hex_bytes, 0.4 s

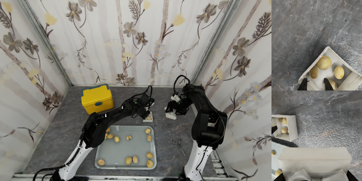R 252 687 432, -43 90 2, 90 43 -1, 72. L 78 753 464, 34 88 33, 66 2 -75, 23. Camera 803, 1 73 68, 100 -1 0

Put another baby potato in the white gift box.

80080080080080080045280680378D7EC7877FB8CC
